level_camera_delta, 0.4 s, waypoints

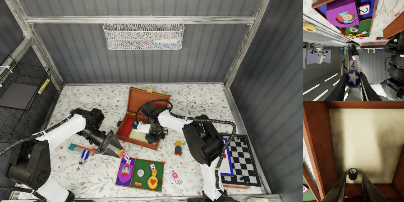R -5 859 444, -19 98 6, 30 0 95, 37. L -138 718 305, 80 46 -39, 42 3 91, 33. Camera 882, 0 77 63, 100 0 0

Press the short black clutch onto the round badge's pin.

R501503498500501499463 L500500500500500500467
